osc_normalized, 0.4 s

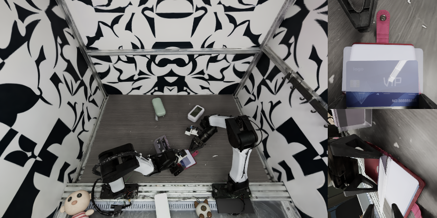R 222 -110 57, -49 68 -54, 30 -45 -84, 20. L 160 -39 21, 33 -69 -64, -89 -45 2, 85. Camera -122 64 896, 62 0 -78, 0 -100 0

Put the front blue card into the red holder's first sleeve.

[0.003, 0.001, 0.003, 0.007, 0.004, 0.000, 0.56, 0.000, 0.002, 0.000, -0.080, -0.040, -0.003, -0.79]
